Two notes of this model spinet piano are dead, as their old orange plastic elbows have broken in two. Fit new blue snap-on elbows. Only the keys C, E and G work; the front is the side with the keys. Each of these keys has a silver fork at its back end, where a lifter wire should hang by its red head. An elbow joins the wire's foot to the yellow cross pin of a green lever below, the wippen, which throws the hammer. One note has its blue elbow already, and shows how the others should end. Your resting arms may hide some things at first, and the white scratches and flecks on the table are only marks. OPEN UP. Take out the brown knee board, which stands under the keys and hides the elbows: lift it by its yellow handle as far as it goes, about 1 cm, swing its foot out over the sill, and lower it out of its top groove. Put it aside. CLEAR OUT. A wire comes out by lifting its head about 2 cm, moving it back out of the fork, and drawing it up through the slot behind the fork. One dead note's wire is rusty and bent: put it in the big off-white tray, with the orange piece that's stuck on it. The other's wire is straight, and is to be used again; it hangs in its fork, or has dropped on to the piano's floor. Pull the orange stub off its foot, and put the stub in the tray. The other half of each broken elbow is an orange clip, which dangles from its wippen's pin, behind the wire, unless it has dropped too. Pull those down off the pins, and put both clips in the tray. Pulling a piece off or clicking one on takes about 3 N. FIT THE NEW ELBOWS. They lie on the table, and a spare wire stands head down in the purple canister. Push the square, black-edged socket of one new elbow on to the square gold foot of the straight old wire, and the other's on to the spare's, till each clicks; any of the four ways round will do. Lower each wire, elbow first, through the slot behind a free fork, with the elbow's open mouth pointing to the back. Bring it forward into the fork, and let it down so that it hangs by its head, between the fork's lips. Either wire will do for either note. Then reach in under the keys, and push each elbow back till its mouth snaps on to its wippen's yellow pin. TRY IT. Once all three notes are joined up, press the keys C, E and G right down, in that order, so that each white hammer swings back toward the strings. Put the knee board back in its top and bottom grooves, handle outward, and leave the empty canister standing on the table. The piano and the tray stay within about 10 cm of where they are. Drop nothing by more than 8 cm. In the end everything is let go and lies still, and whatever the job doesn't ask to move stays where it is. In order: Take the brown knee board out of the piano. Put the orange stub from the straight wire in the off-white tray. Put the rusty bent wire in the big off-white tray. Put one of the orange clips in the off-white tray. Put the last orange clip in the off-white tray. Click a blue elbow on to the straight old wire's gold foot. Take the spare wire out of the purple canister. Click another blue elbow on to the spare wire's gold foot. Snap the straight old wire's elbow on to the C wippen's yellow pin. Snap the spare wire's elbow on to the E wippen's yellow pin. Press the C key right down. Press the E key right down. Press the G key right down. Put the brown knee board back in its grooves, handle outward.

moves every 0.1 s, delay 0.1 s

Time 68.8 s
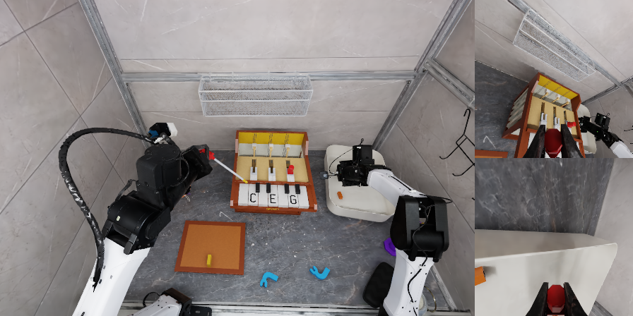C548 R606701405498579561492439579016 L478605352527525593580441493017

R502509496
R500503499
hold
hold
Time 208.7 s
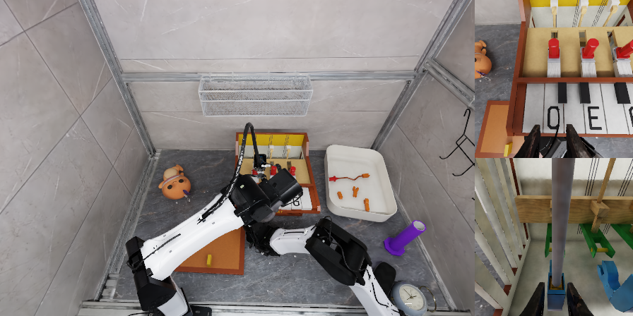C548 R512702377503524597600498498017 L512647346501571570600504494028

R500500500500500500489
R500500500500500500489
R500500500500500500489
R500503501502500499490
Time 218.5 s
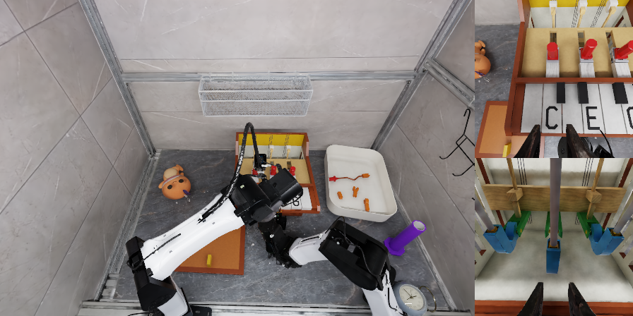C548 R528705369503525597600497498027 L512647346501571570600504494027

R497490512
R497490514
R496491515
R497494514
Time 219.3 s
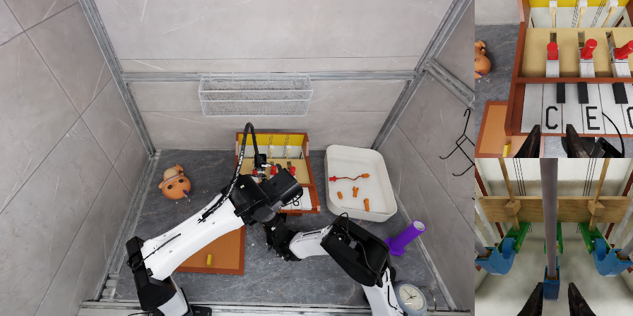C548 R528702374502524597600499499027 L512647346501571570600504494027

R497501504
R498501504
R498501504
R498501503
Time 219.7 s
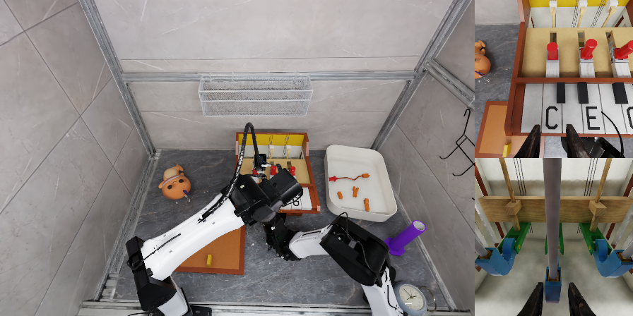C548 R528702375501523597600499499027 L512647346501571570600504494027

R500502502
hold
hold
hold
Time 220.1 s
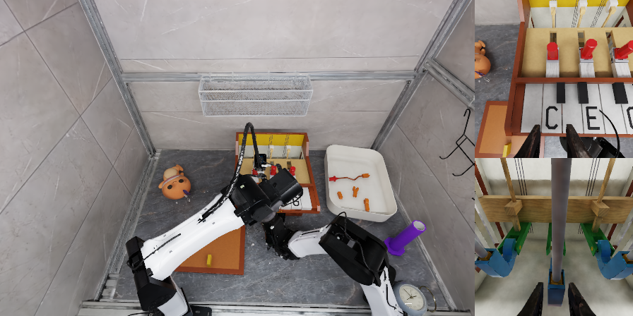C548 R528702375502524597600498499027 L512647346501571570600504494027

hold
hold
R499500500500500500473
R500499500500500501473
R500500500500500500489
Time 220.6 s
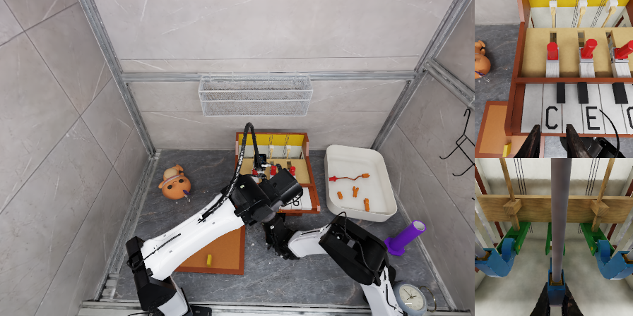C548 R528702376502524597600498499011 L512647346501571570600504494027

R500499499500500501489
R500499499500500501489
R500502500501500499490
R500505501502500498490
R500505501502500498490
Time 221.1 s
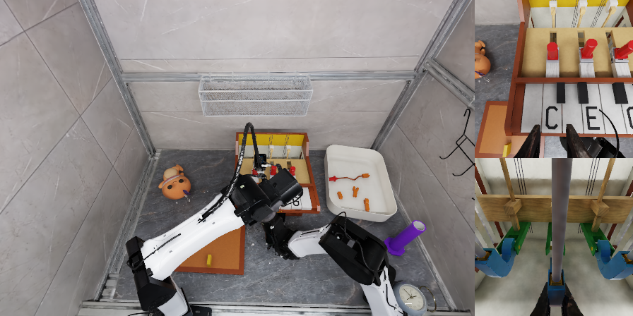C548 R528702376502523597600498499011 L512647346501571570600504494027

R501505502503500498490
R502506501504500498490
R502505502504500498490
R503505502504501498490
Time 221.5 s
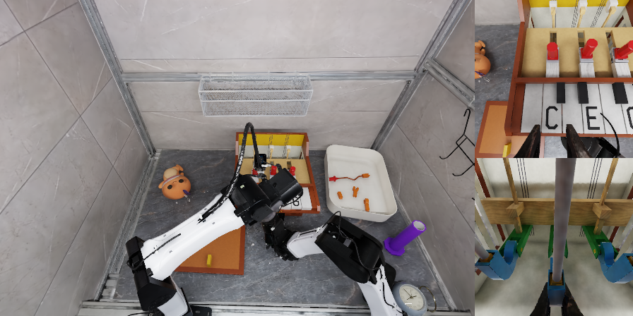C548 R527702376501519598600499499011 L512647346501571570600504494027

R503503502504501498490
R503501502504501498490
R503500502503501499490
R503498502
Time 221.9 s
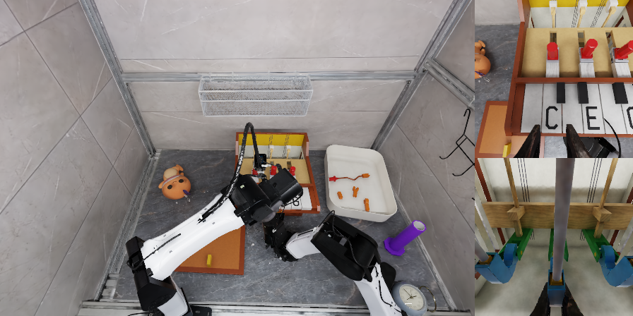C548 R527702377501515599600498499011 L512647346501571570600504494027

R502498501
R502498501
R501498500
hold
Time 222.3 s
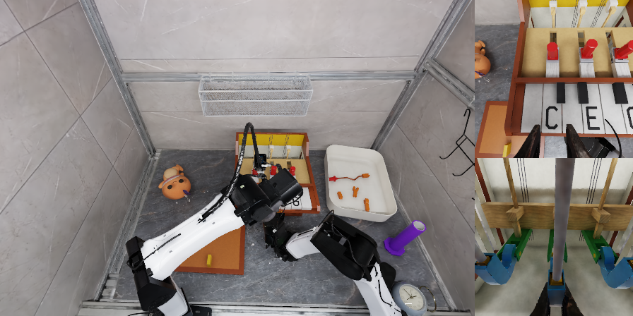C548 R527702378501515599600497499011 L512647346501571570600504494027

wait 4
R502502501
R502506501501501499490
R502506502
R502506503501500499490
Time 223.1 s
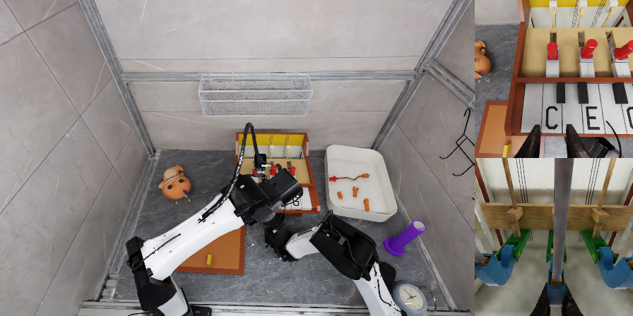C548 R527702378502513599600498498011 L512647346501571570600504494027

R502506504501500498490
R502506504
R501505503501500498490
R501504503
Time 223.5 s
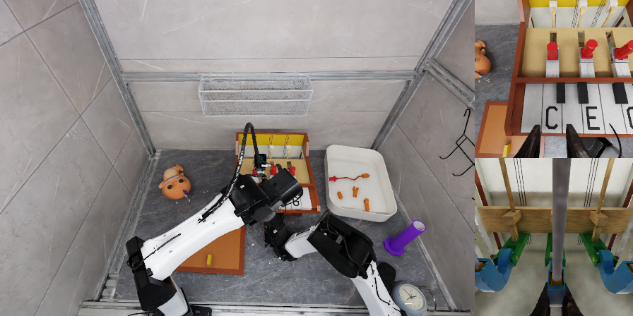C548 R528702379503510599600498498011 L512647346501571570600504494027

R500503503501499499490
R501502503501499500490
R500501503
R499500503502499500490
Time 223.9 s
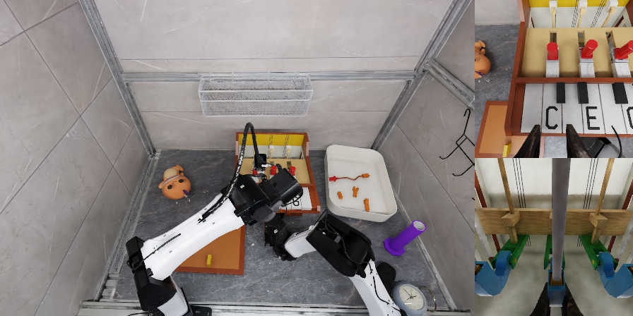C548 R528702380503509600600498497011 L512647346501571570600504494027

R500499504
R500498505502499501490
R500498505
R500498506
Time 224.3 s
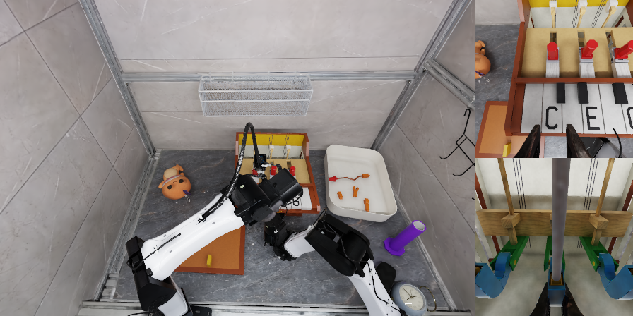C548 R528702380503507600600498497011 L512647346501571570600504494027

R501497506502499500490
R502497507
R502497506501500501490
R503497506
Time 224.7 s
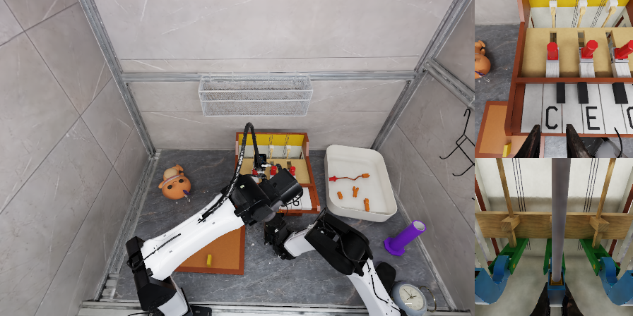C548 R528701382503506600600498497011 L512647346501571570600504494027

R505497507501501501490
R508498508
R508498508
R507497507
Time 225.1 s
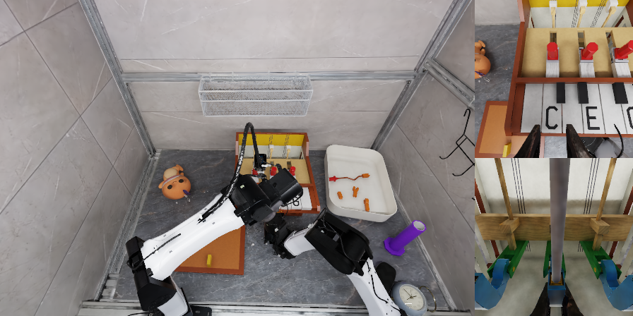C548 R528701382503506600600498497011 L512647346501571570600504494027

R507497507
R505498506
R503499504
R501500502500500500490
R500501500
R498501499500499500490
R498501499
R499501499
R499501499
R498501499
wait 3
R499501499500499500519 L500500500500500500479
R499501499500499500519 L500500500500500500479
R499501500500499500516 L500500500500500500492
hold
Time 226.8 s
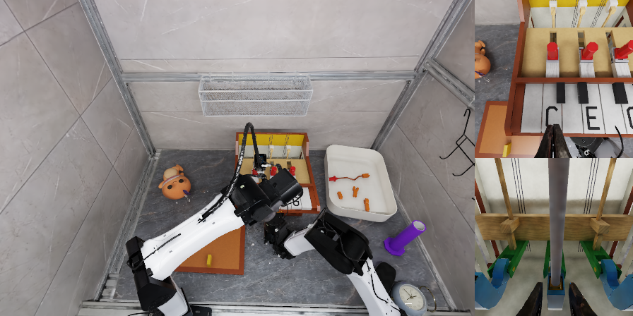C548 R528701382503506600600498497028 L512647346501571570600504494003

hold
hold
R499502484496500500500
R499502469493500500500
R501502463491500500500
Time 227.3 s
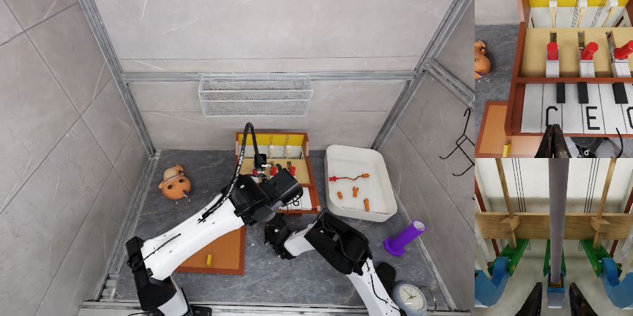C548 R528703381502508600600497498029 L512647346501571570600504494003

R504492458492499502500 L500515500
R510486460494499505500 L499529500
R516490464494500505500 L499535500
R526495473495496505500 L501527501502499497500
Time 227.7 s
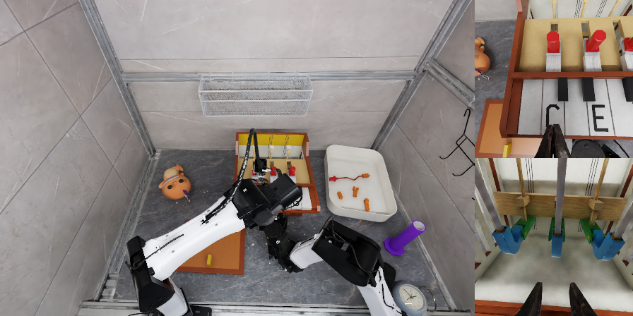C548 R528704367498517599600496503029 L512654345499573569600507494003

R535498479497492506500 L503517503503499494500
R541498481498488507500 L503515503503500493500
R529490490501490508500 L502510502503500494500
R523482492503487510500 L501510500500500497500
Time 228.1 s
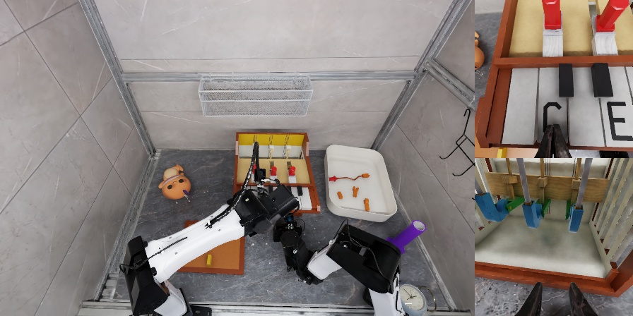C548 R541709359491525597599496510029 L512663345499572569600506494003

R522478491504484510500 L500511497498501500500
R531481486503481509500 L498515495495501502500
R521481491503486507500 L498515495495501502500
R517476493504483506500 L497514495495501502500
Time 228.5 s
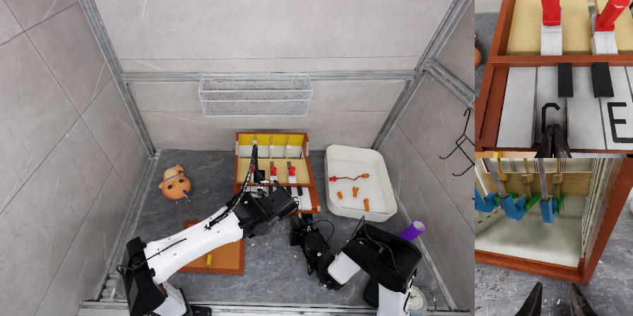C548 R553708356480526594598502520029 L512663345501572570600505494003

R517473493504480505500 L497514495495501502500
R524474491503479503500 L498514495495501502500
R528474487503478501500 L498514495495501502500
R521476480503475500500 L498514495495501502500
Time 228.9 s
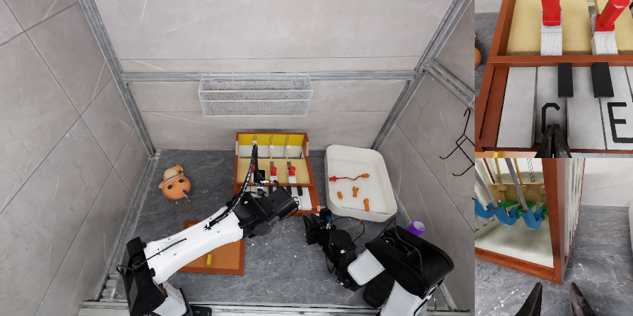C548 R564703355467524591594506532029 L512663345501572570600505494003

R517482475502474498500 L498514495496501502500
R515487469501474498500 L498513495496501503500
R512490463501473497500 L498513495496501503500
R511492459500474498500 L497514495495501503500
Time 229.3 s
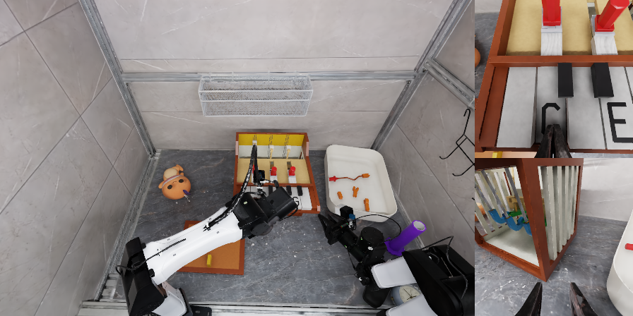C548 R576695352452519586588504548029 L512663345501572570600504494003

R503496466499478498500 L497514496495501503500
R499499468498480499500 L498513496496501503500
R498502470497483500500 L498513496496501503500
R501500472498485500500 L499513495496501503500
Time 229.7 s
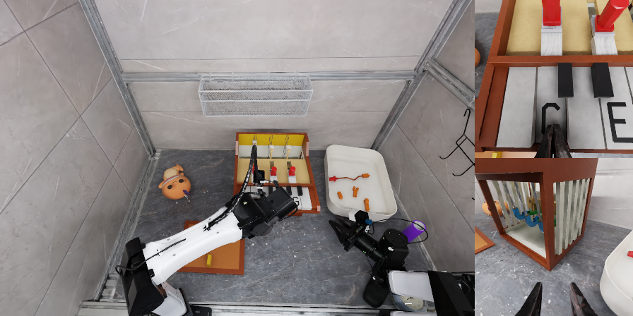C548 R581690344439518577578501562029 L512663345501571570600504494003

R503500476498488500500 L498513496496501503500
R500502478498489500500 L498513496496501503500
R500502482498490501500 L498513496496501503500
R500500484499491501500 L498513496496501503500
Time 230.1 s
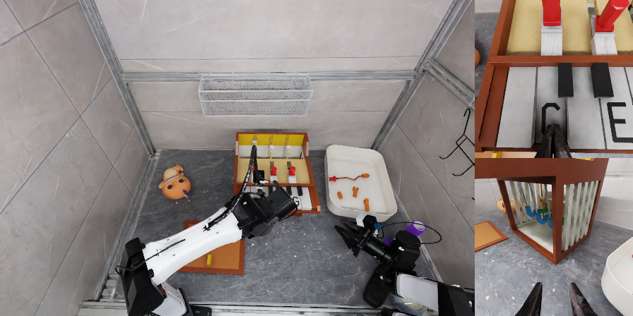C548 R584689339432517572573500569029 L512663345501571570600504494003

R500498486499492501500 L498513496495501503500
R501495488500493500500 L498513496495501503500
R501493489501494500500 L498513496495501503500
R501494492501495500500 L499513495495501503500
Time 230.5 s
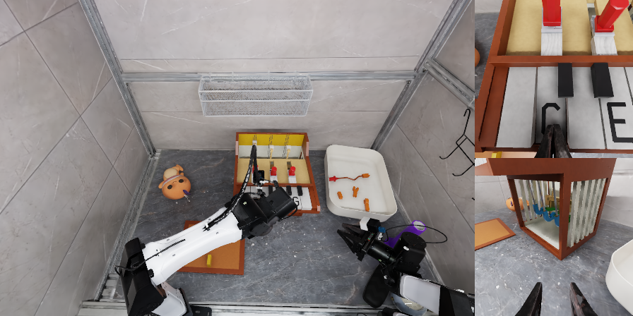C548 R585690336428518568569501573029 L512663345501571570600504494003

R499496494500496501500 L499513495496501503500
R498497496499497501500 L499513495495501503500
R498496497 L499513495495501503500
R499496498 L498513496495501503500
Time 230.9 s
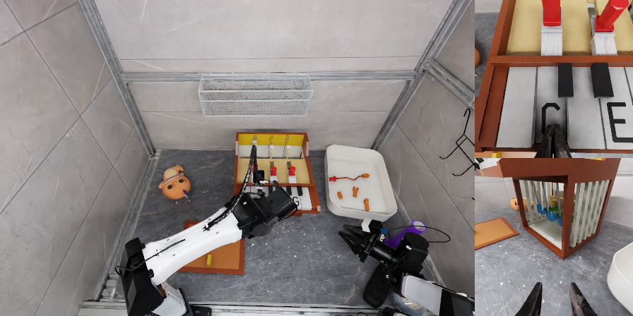C548 R585690335427517566567501574029 L512663345501571570600504494003

R499495499 L499513496496501503500
R500495499 L499513495495501503500
R500498499 L499513495495501503500
L498513496495501503500
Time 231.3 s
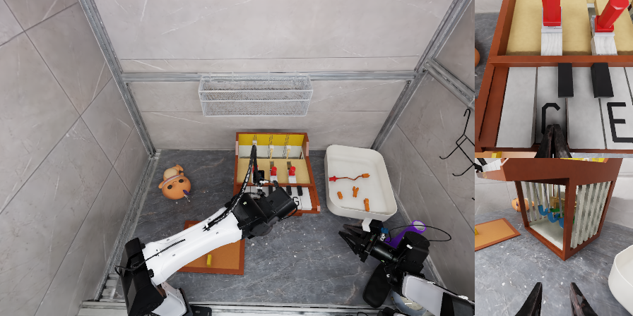C548 R585688334426517565566501575029 L512663345501571570600504494003

L498513496495501503500
L499512495496501503500
L499513495495501503500
L500492497497501502500
L500472500499500500500
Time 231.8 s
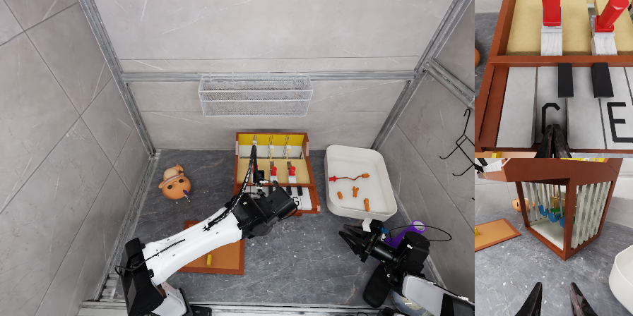C548 R585688334426517565566502575029 L512663345501572570600504494003

L514467501501500500500
L526466502503499498500
L523478501503498499500
L525494500503498501500
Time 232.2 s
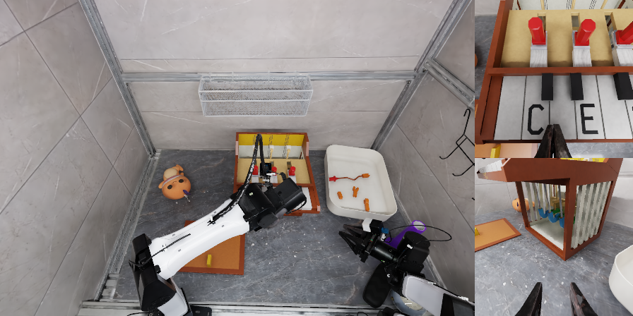C548 R585688334426517565566502575029 L519656345504573568600502492003

L523501501503497501500
L524500502504496500500
L516503504505496499500
L505504505506496498500
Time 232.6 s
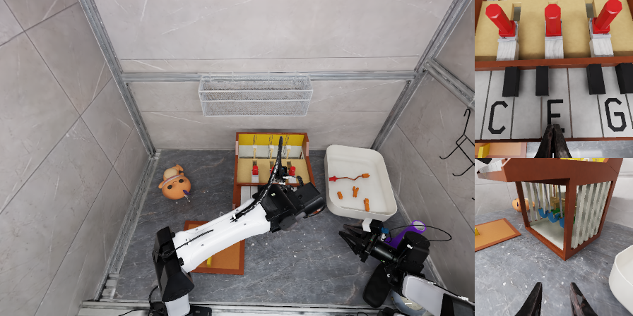C548 R585688334426517565566502575029 L528660344502575566599505491003

L499504506506496498500
L499505505506497497500
L499500505505497497500
L498503503503498499500
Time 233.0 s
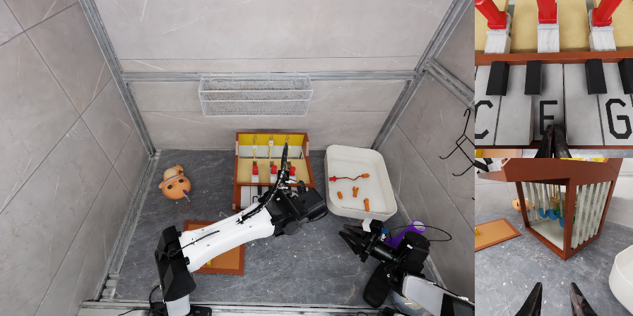C548 R585688334426517565566502575029 L529664344502573568600505493003

L498506501501499501500
L498508500499499502500
L497511498497499503500
L497514497496500503500
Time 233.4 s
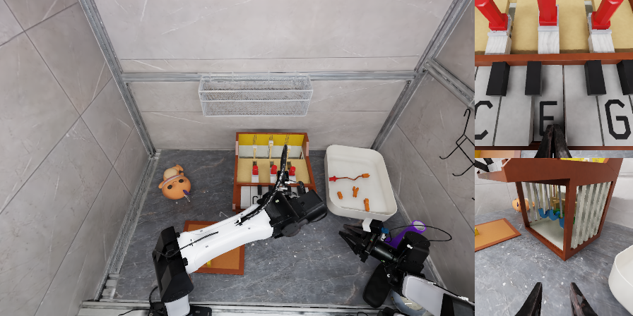C548 R585688334426517565566501575029 L529664344502572569600504493003

L498514497496500503500
L499513497496500503500
L498513497497500503500
L498513497497500503500
L498513497496500503500
L498513497496500503500
L498513497496500503500
L498513497496500503500
L498513497497500503500
L499492499498499502500
L499472501500499500500
L513467502501499500500
L525466502503498498500
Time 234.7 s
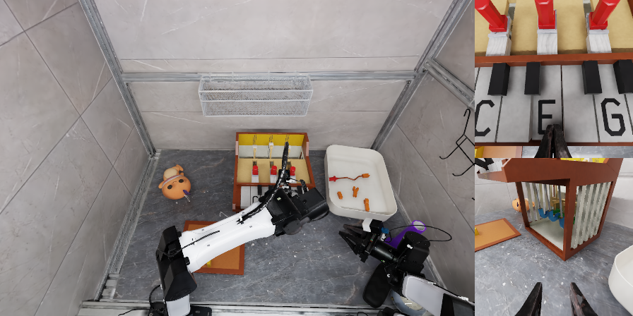C548 R585688334426517565566501575029 L530661344502573568600504492003

L521479502503498500500
L523497499502498502500
L522505499502497503500
L524503501503497501500
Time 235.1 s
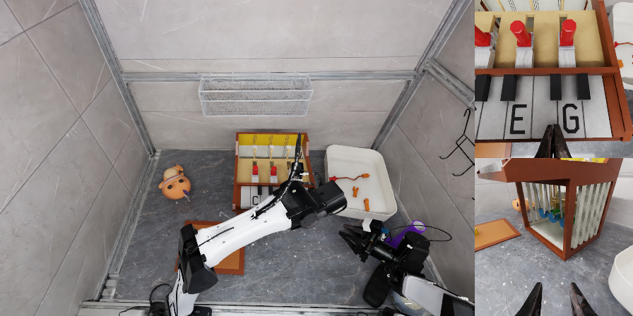C548 R585688334426517565566501575029 L539656344504573568600502492003

L515507502504497500500
L503509503505497500500
L497508504505497500500
L497505504505497498500
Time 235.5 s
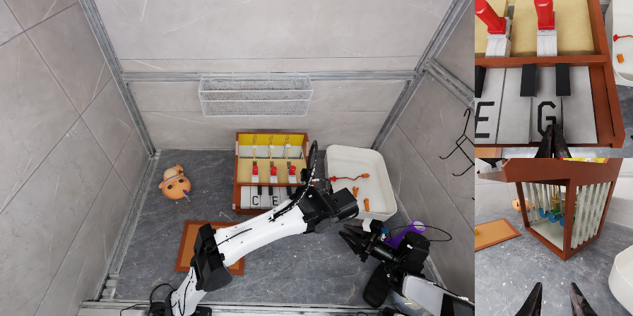C548 R585688334426517565566501575029 L545663344502574567600505492003

L498502504504498498500
L498503503502498499500
L498506501500499501500
L498509499499499502500
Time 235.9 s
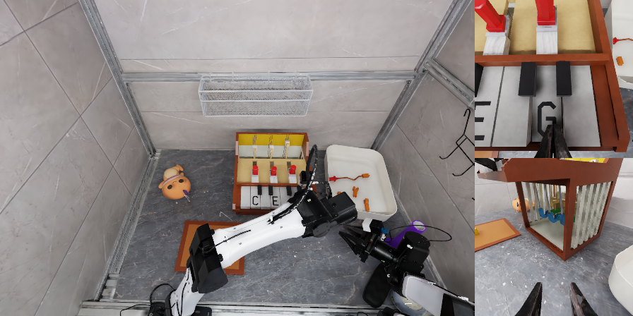C548 R585688334426517565566501575029 L545664344502572569600504493003

L498511498497500503500
L498514497496500503500
L498514497496500503500
L498514497496500503500
L498514497496500503500
L497514497496500503500
L497514498497500503500
L498514498497500503500
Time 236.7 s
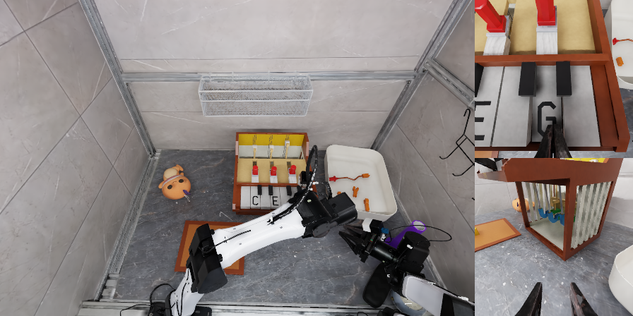C548 R585688334426517565566501575029 L545664344502571570600504493003

L498514497496500504500
L498514497496500504500
L497514497496500504500
L498491500498499503500
L498468502500499501500
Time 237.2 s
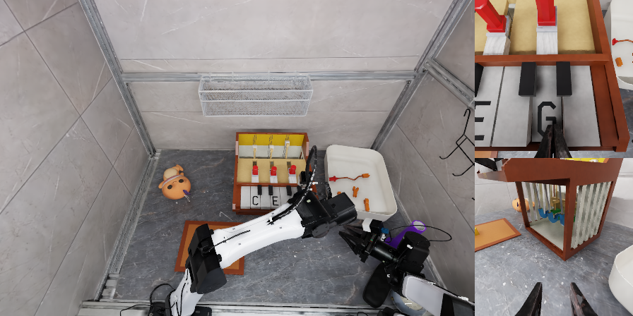C548 R585688334426517565566501575029 L545663344503572570600503493003

L485467496497499499500
L467474490495498497500
L457486487493498499500
L454486485492498496500
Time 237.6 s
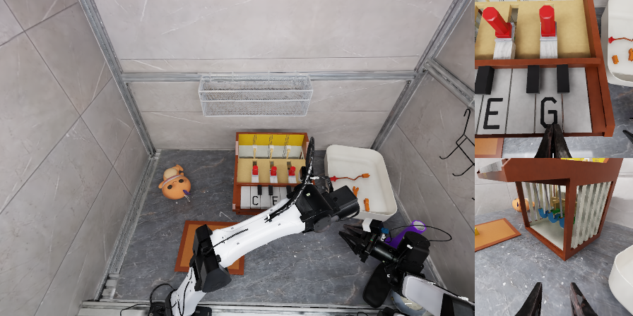C548 R585688334426517565566501575029 L543659342503575566600503492003

L456486485492498493500
L455491483491498492500
L469491488494498492500
L471492488494498492500
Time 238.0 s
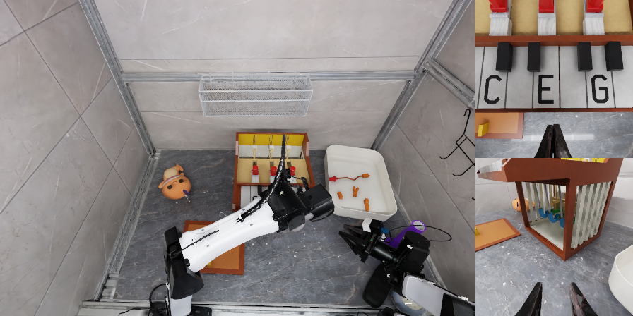C548 R585688334426517565566501575029 L528658336503582557600501493003

L471494487493499492500
L462498484491499492500
L469493488494499492500
L471494487494500492500
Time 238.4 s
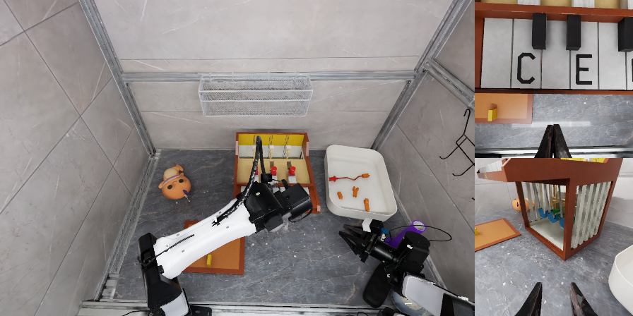C548 R585688334426517565566501575029 L517659331506588548600496495003

L470499486493501494500
L463506484490501496500
L470502488493501496500
L471504487492502496500
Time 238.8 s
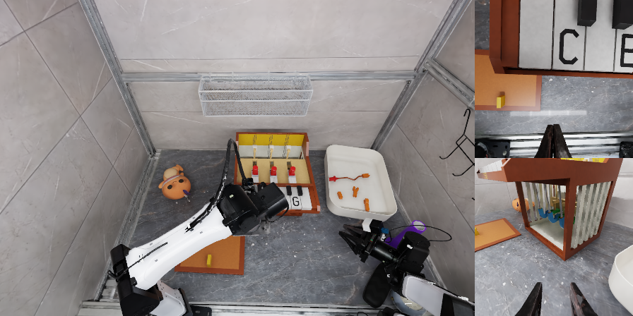C548 R585688334426517565566501575029 L506661327509592539600491497003

L470510487491502498500
L465516486488502499500
L474510489492503499500
L476514489491504499500
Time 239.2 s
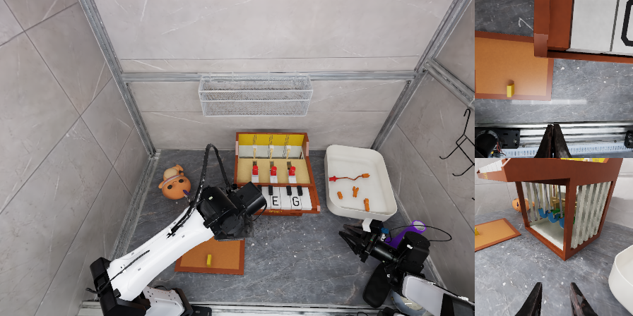C548 R585688334426517565566501575029 L496666323510595528599490500003

L476519490490505500500
L471527491488504501500
L481516494492504500500
L485517495493506500500
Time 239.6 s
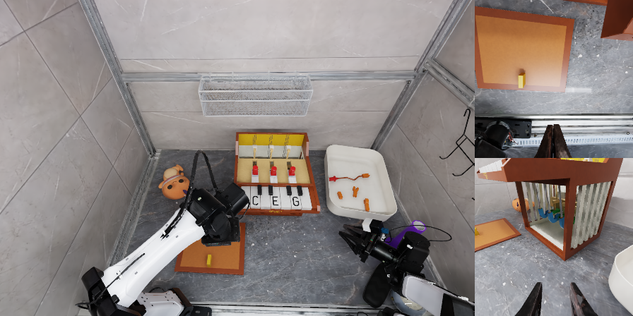C548 R585688334426517565566501575029 L487674320508599515600492500003

L485521496492506500500
L479531496490505502500
L479533498489505502500
L482533500490506502500
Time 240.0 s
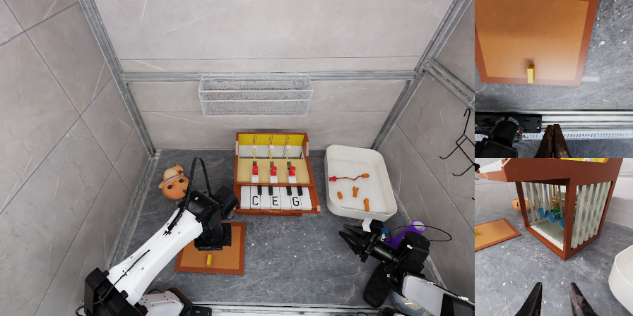C548 R585688334426517565566501575029 L480683318505600502600495499003

L484532503490507502500
L490523503494506501500
L492519504495505500500
L493516504497505500500
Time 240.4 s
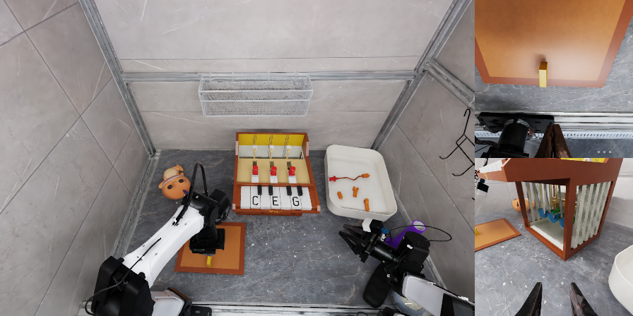C548 R585688334426517565566501575029 L475694317501599489600499496003

L492516504496504500500
L493514504497503501500
L494511504498503500500
L495509503498502500500
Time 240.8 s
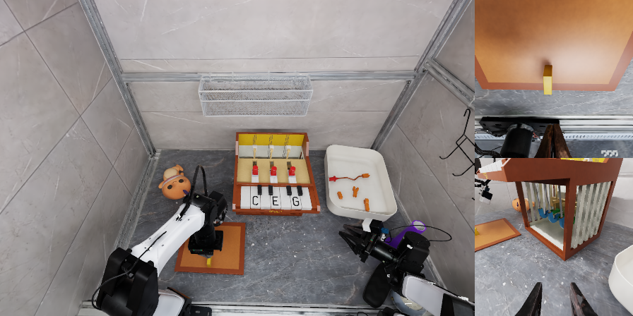C548 R585688334426517565566501575029 L472699317499599483600499493003

L495507503498502501500
L495507502
L495507502498501501500
L494507501
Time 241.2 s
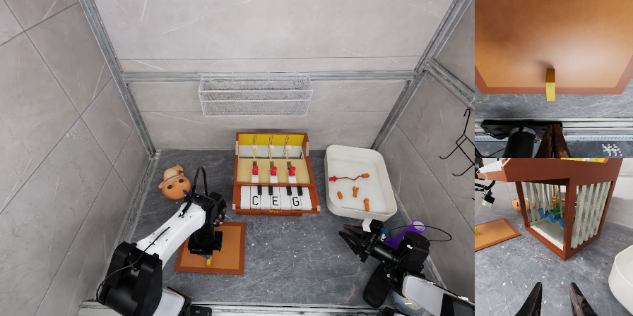C548 R585688334426517565566501575029 L471702317499598480600500492003

L495504502
L497502502
L498499502
L498499502
